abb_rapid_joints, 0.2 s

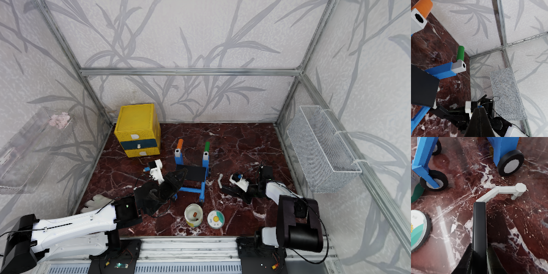R joints -7 80 29 -26 -47 -64, 233 -212 52, 26 70 -66, 90 -42 -10, 16. L joints -65 60 37 14 -29 -76, 222 14 275, 80 -58 -16, -7 -35 94, 0. Camera -119 -61 903, 63 -1 -77, -1 -100 1
T_ROB_R: MoveAbsJ [-7.0,79.8,28.8,-26.1,-47.0,-64.1], vmax, fine, tool0;
T_ROB_R: g_MoveTo 15.5;
T_ROB_L: MoveAbsJ [-64.9,60.5,36.7,13.7,-29.4,-76.2], vmax, fine, tool0;
T_ROB_L: g_MoveTo 0.0;

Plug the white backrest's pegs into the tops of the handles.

T_ROB_R: MoveAbsJ [-5.0,73.4,34.5,-36.9,-45.9,-60.8], vmax, fine, tool0;
T_ROB_R: g_MoveTo 0.1;
